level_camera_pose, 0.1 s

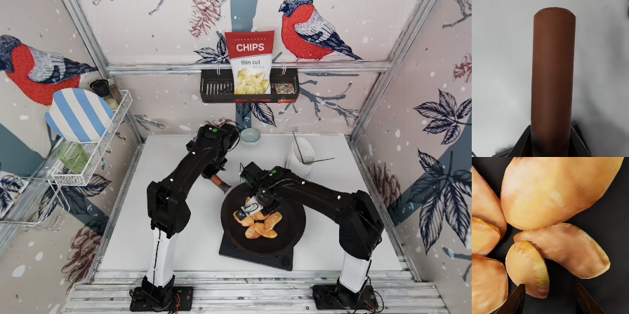R 92 781 415, -2 97 23, -57 -20 80, 47. L -115 701 510, -29 94 20, 60 2 80, 31. Camera 884, -1 77 64, 100 1 0
R523695354498597523443480580047 L471675378471594520560502580031

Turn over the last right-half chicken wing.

R525696351502598519438487577046 L471675378471594520560502580025
